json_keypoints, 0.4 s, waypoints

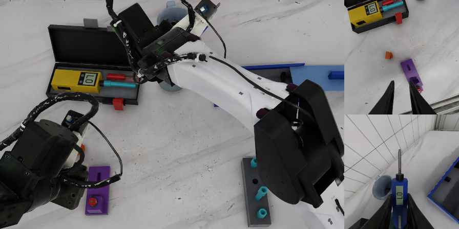R 512 -38 130, 77 -41 -48, -60 -73 -33, 28. L 216 184 96, 45 -12 -88, -35 -94 -6, 29. Camera 10 -4 703, 47 1 -88, 0 -100 -1
{"right": {"points": [419.4, 12.1, 188.4, 526.3, -20.1, 138.3, 497.6, -55.0, 122.5]}, "left": {"points": [161.8, 198.3, 202.3, 207.8, 161.5, 94.9, 224.9, 207.1, 97.7]}}

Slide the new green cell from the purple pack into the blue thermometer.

{"right": {"points": [417.1, 13.6, 193.4, 522.4, -21.2, 142.9, 496.8, -52.1, 128.8]}, "left": {"points": [100.5, 184.3, 179.7, 187.6, 147.7, 101.7, 195.2, 195.7, 102.9]}}
